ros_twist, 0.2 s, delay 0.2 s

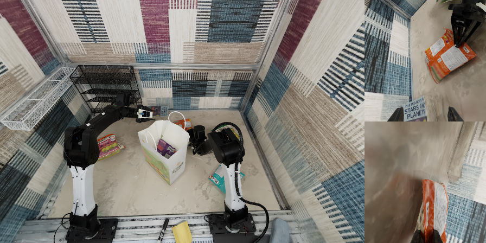R 503 -111 29, 75 51 -41, 28 31 91, 11. L 523 75 184, 27 -86 -44, -71 13 -69, 45. Camera -109 -69 807, 68 -3 -73, -4 -100 1

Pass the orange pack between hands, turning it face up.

right_twist: {linear: {x: 0.017, y: -0.008, z: 0.064}, angular: {x: 0.00, y: 0.00, z: 0.00}}
right_gripper: {position: 0.008}
left_twist: {linear: {x: 0.000, y: 0.000, z: 0.000}, angular: {x: 0.00, y: 0.00, z: 0.00}}
left_gripper: {position: 0.045}
